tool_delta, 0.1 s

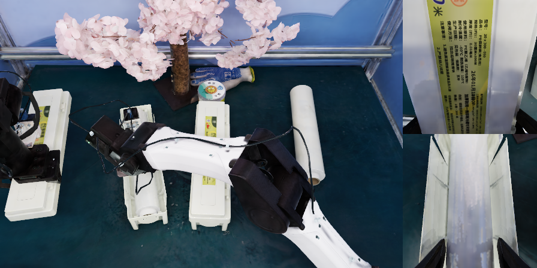R -149 679 471, -9 81 58, 98 -3 20, 58. L -348 601 359, -2 99 11, 99 0 13, 86. Camera 739, 0 78 63, 100 0 0

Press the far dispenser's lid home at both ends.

R532498457500508504501 L500500500500500500458
